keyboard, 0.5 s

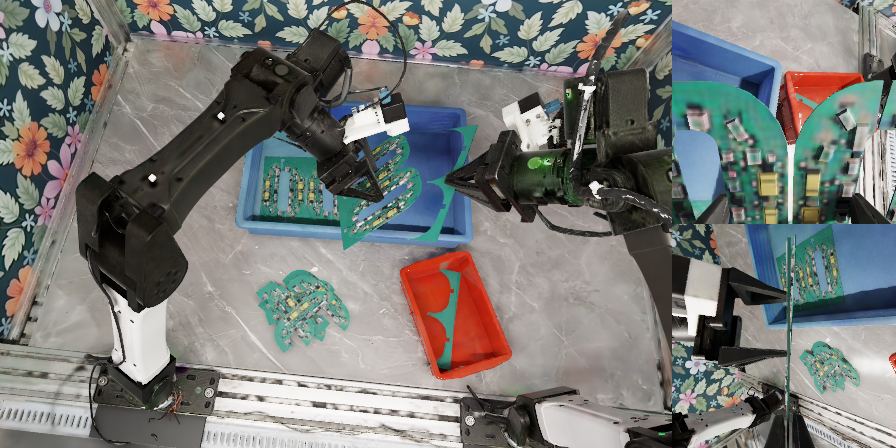R 165 512 275, -64 69 33, 65 72 -23, 2. L 65 610 326, 69 67 -27, 6 -43 -90, 68. Camera 824, 2 92 38, 100 -2 0

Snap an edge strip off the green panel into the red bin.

R> d15 f52 s29 k4 q1 l8 x2 L> a1 k22 q22 j9 x4
